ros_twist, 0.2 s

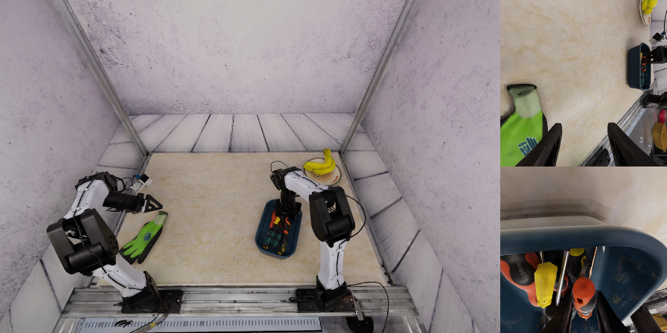R 288 -203 55, -24 -9 -97, -33 -93 17, 24. L 299 334 158, 22 -64 -74, -25 -77 59, 51. Camera -131 -44 889, 66 0 -75, 0 -100 -1

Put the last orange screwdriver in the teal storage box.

right_twist: {linear: {x: 0.000, y: 0.000, z: 0.000}, angular: {x: 0.00, y: 0.00, z: 0.00}}
right_gripper: {position: 0.000}
left_twist: {linear: {x: 0.000, y: 0.000, z: 0.000}, angular: {x: 0.00, y: 0.00, z: 0.00}}
left_gripper: {position: 0.051}
